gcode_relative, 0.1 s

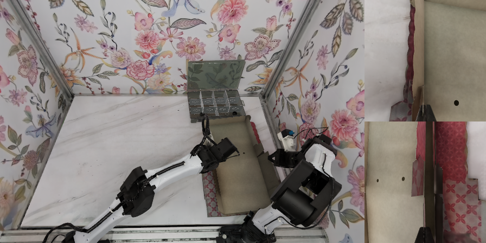R 255 -455 122, 49 33 -81, -4 -92 -40, 2. L 328 -227 81, 60 -25 -76, -1 -95 30, 2. Camera -108 -28 900, 60 -8 -79, -11 -99 2

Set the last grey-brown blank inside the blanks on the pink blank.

T1 G91 G1 X-0.4 Y0.3 Z-2.8 A0.0 B0.0 C0.0 S0.0
T2 G91 G1 X-0.2 Y-0.1 Z-2.9 A0.0 B0.0 C0.0 S0.0
